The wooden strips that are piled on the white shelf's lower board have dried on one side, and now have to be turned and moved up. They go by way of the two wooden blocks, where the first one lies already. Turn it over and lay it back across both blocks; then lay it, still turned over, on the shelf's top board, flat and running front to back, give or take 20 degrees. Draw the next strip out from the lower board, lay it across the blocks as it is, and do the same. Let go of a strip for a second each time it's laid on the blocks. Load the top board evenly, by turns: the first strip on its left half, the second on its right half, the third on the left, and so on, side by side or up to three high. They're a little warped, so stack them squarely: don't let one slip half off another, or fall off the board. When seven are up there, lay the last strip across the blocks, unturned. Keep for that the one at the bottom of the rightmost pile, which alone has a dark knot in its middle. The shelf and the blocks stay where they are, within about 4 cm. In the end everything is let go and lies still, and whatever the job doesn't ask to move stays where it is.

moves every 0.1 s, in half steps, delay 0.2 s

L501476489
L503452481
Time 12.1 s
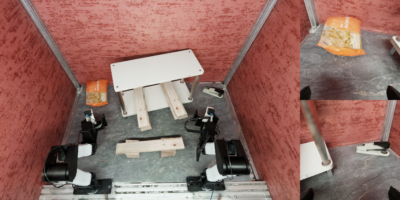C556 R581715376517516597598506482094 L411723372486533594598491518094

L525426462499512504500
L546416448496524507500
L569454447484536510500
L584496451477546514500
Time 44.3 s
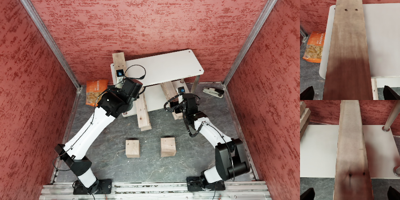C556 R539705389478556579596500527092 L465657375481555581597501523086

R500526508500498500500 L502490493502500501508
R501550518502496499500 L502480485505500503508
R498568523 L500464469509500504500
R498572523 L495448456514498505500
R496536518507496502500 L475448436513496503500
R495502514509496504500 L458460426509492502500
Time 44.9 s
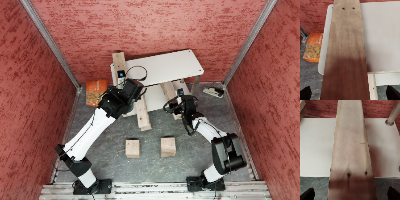C556 R539717391478560577596500527092 L467655371483554582598501520093

R496484509511496503500 L458480445505492503500
R498484507509498504500 L458492445501492504500
R499488504507498502500 L460506442497492505500
R501492502 L469510452495494505500
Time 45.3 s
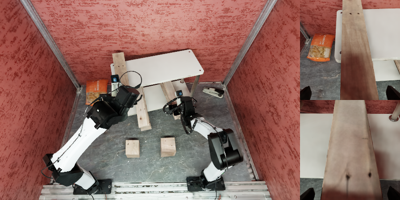C556 R539718393477557579596500528092 L462649361484551584598498520093

R500496500 L461504446497494505500
L455504439499494504500
L464508451499494504500
R500496500 L461510453501496504500
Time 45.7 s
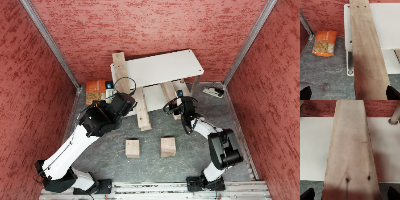C556 R539718393476556579596501528092 L458650351484554583598499520093

R500496500 L457516454502496506500
R500496500500500500460 L450532453502500506500
R500496500500500500460 L449530456505504505500
R499476502509500502474 L450532468507506502500
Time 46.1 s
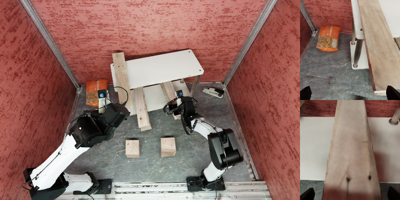C556 R539718393476556579596501529073 L452653342485554583598499518093

R495458503516500504482 L461532477511510501500
R491428506529500509482 L475532490511512501500
R489396513541500514482 L481534499509514502500
R487388520545500515490 L494522508506512500500
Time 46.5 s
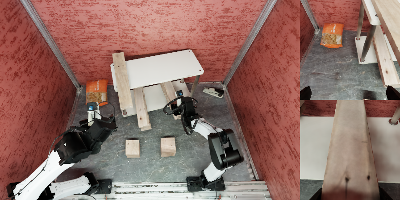C556 R539718392476555580596500529065 L442660334488552585599499514093

R484364525552500517490 L497524511506514500500
R482346525558500518490 L495526512508516500500
R487356506552496517490 L493536512509518502500
R488370487543492515490 L495534512510520499500
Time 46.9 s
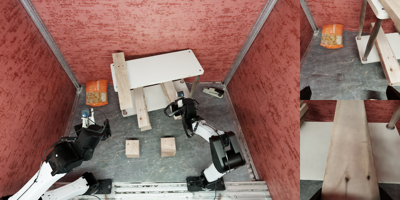C556 R539713392475548584596500529065 L437665333493549587599498510093

R492396463534478512490 L498528517512522499500
R493418450527464509490 L499526519512522499500
R494434438522452506490 L503522520514524498500
R495442433520444505490 L506522521514526498500
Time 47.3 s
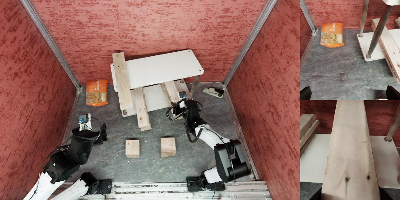C556 R539705385466540585593502536065 L431673332496546588600498505093

R484450426518438504490 L507520525514528498500
R476456417517434502490 L507518527516528498500
R468466411515430500490 L512516530518530497500
R463474406513428501490 L514514529518532497500
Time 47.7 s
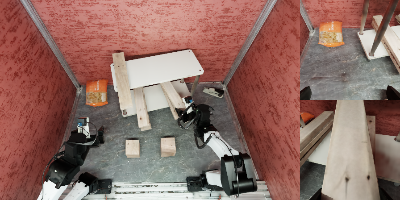C556 R543704375448538576583503555065 L427681333501545589600498500093

R457484402511428501490 L515508533520532499500
R454494396509428502490 L516506535522532498500
R458492420507444502490 L520492530520530499500
R458496418507446502490 L520488530521528501500
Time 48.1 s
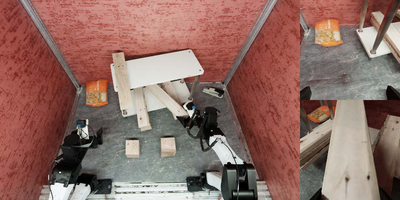C556 R540704362429539559564501577065 L425689336508543590600496493093

R457500414505446503490 L517486533523526500500
R462498425503452505490 L512492530519522501500
R456502419502450506490 L509500533517520502500
R450506412500448508490 L510496537519520501500
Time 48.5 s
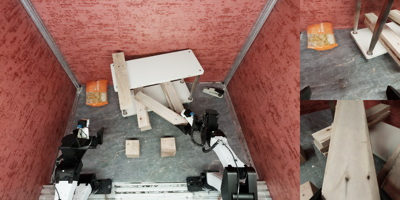C556 R536707353419541543547499588065 L425693339515539591599496485093

R451504418498452509490 L507498535517518502500
R445508409496448509490 L507498535517518502500
R443512403494446510490 L506494538519518501500
R447512409492450510490 L505492536519516501500
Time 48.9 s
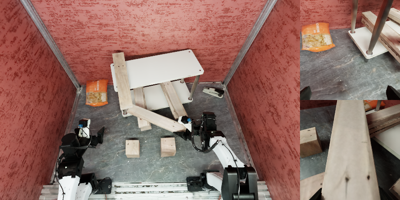C556 R532710344415543529531497595065 L425696342520538590598495480093

R448518406489450511490 L506494538519516501500
R451520408486452510490 L506492538521516503500
R454518411486456510490 L505490536519514503500
R465522431485466506490 L505490534519514503500
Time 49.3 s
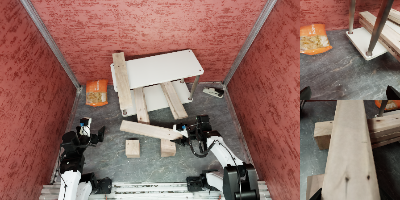C556 R526715334412547511511496599065 L425700346525535590597495475093

R477524452486476504490 L505484534519514503500
R483524467485484500490 L504486530519512503500
R487524473487488497490 L503486528518512504500
R489516476489490499490 L504482522518510504500
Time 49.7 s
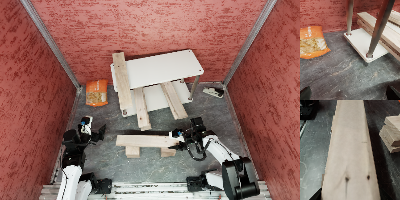C556 R523720329413549501499497600065 L425702350528534590596495472093

R491514480489492499490 L503480520516508504500
R491514482490494501490 L504484515515508502500
R489514482487494499490 L504488515513508503500
R491514482487494499490 L504490515511508503500
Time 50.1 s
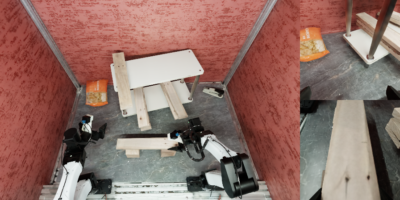C556 R522724328415553499497497600065 L425704352530532590595495470093

R490514484487494499490 L502490516511508503500
R490508484490494501490 L502488514511508503500
R489504482488494503490 L501486512511506503500
R491498482489496505490 L503486510511506501500
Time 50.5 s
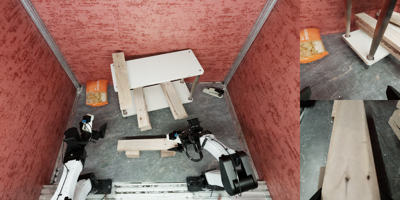C556 R522727328418557499496497600065 L425705354531531590595496468093

R491498480487496506490 L502486508511506501500
R491498480487496506490 L504488507509506502500
R491498480487496506490 L503488505509504502500
R493498481487496506490 L503490505507504502500
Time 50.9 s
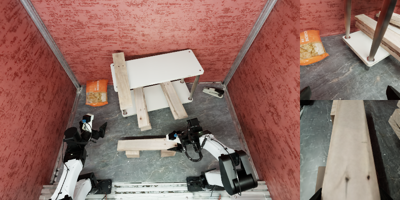C556 R522727328418557499496496600065 L425704354532530590595496468093

R493498483489496505528 L501492504504502501500
R496496485489496505528 L501496502
R497496488493498504521
R503504495
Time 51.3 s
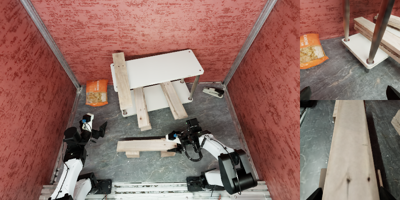C556 R521727326416554495494500600091 L425703355533528590594498466093

R504506499
R504506501
R504506501
R504506501
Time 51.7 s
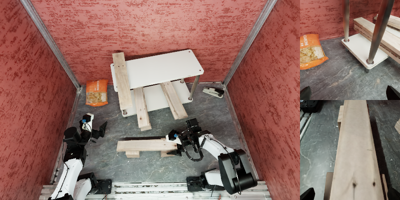C556 R521726325415553494494502600092 L425703355533528590594498466093

R505506503
R503506503
R503506503
R503506503
R503504503
R502504501
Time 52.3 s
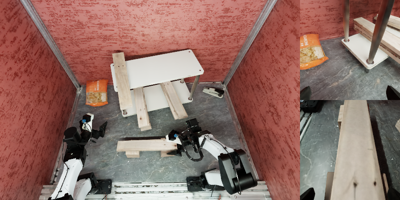C556 R521726325416553494494502600092 L425703355533528590594498466093

hold
hold
hold
hold
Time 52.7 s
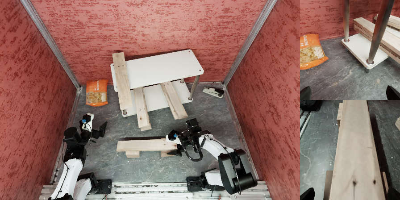C556 R521727325416554494494502600092 L425703355533528590594498466093

hold
R490470503501500496500
R482442503502500491500
R453444504503500479500
R431458506504502468500
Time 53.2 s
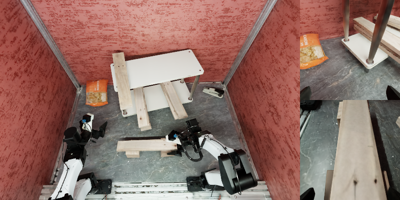C556 R521726325417555494495503600092 L425703355533528590594498466093

R441488503498506468500
R443504511498512461500
R437508519499516457500
R441502520502512462500
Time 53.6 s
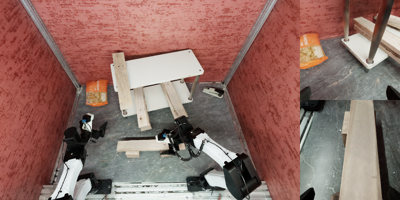C556 R510720324426567492491502600092 L425703355533528590594498466093

R437504521504512462500
R437512521505514457500
R445514519505512464500
R464532514505510474500
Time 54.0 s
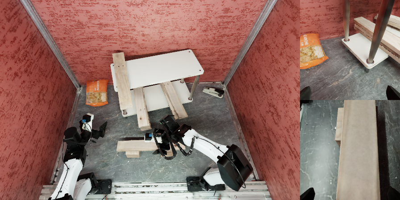C556 R498722325442581493493503600092 L425703355533528590594498466093

R489552513506510482500
R495540514506508490500
R495524512505504497500
R490502511507502502500 L504498499497502497500
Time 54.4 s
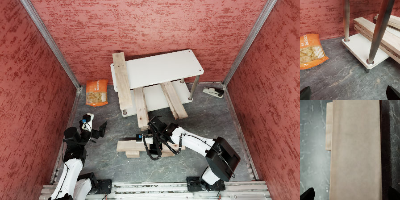C556 R494728325451587495496504600092 L425703355533528590594498466093

R488496509505500503500 L508494498494504491500
R489496507 L514490496488508485500
R489496507 L521490492482512478500
R491496506505500503460 L530490488476516471500
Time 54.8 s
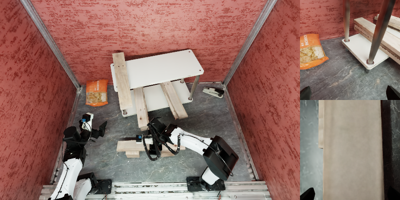C556 R494730326453588496497503600092 L425701355534528590594496466093

R491496504505500503460 L535496484470518466500
R493470504503500503474 L539502482467518463500
R494446502503500503485 L539506482465518462500
R497424503513494509485 L542508479465520462500
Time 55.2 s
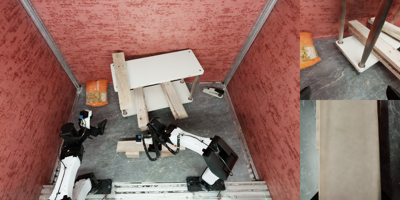C556 R494730326453588497497502600063 L428696355542531585591482462093

R498404507527488516485 L543504476465520462500
R500402506539482523490 L545504474465520462500
R498406509546478527490 L547502473465520462500
R500422508549476528490 L551504472465520460500
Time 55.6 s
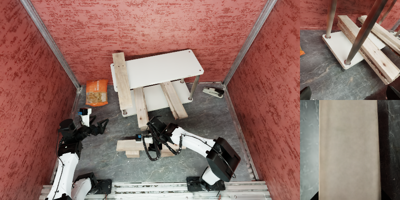C556 R494722327451587502495495600063 L432695353552534578584463460093

R501436510550476526490 L554504469465520460500
R497434513555476527490 L557504466465522460500
R492426519558476532490 L561502465467522461500
R489420520561474536490 L561502465467522461500
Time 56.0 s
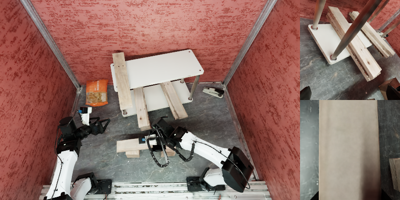C556 R497716326444582511487478597063 L436694351560535572576447462093

R487420522561474536490 L563502465467522461500
R486420524561476536490 L563502463465522460500
R486420524562476537490 L564504460465522460500
R488420524562476539490 L564506460465520462500
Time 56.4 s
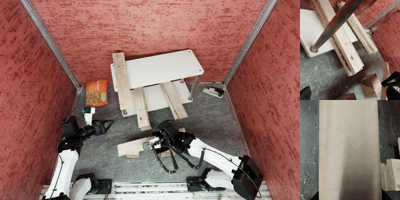C556 R498712326433571521478454586063 L445692347572532561561429465093

R488418524565474541490 L565510458465520462500
R485414521565472541490 L567514455467520461500
R482410519565472543490 L566512453467520461500
R484408517568470544490 L566510453469520463500
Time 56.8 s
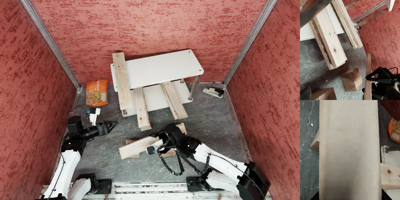C556 R499710327425559528475435572063 L454692343581528551546415473093

R485408514568470546490 L566506453469518463500
R487406512570470546490 L568506453471518462500
R486404510572470545490 L568506453472518464500
R487402507572470545490 L563504458474516465500
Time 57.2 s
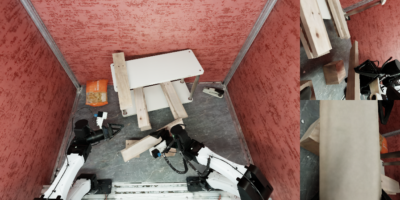C556 R500709329417547530476421557063 L463693337588521542531407481093

R489406507567472542490 L553502465477512469500
R490414503562476537490 L543504474479508475500
R492418500557478535490 L534504481482504480500
R493420498552480532490 L528504482487502483500
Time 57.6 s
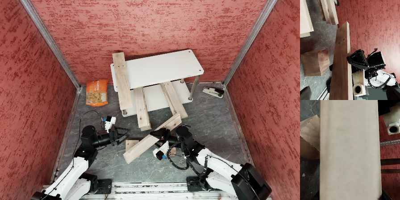C556 R500706331408528528483408535063 L473694330594510531513401493093

R496424501549484528490 L523508484488502487500
R498428501545486528490 L519514487489502489500
R499434498542488524490 L516514490489502490500
R501440498539490523490 L515516488490502492500
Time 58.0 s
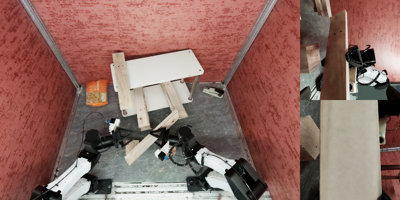C556 R499703331405517525488403522063 L478693328596505529506400497093

R503442497537490521490 L515516486492502492500
R504444499537490521490 L514516484492502492500
R504446499532492518490 L509518487493502496500
R503446497529494517490 L504516491495500497500
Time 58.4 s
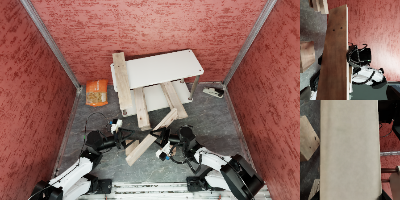C556 R499702331403512522492401515063 L480693327596502528502400501093

R503448497527496516490 L502514493
R504452499524498514490 L502518491
R504456499522498513490 L502520491
R504462499517500510490 L502522491
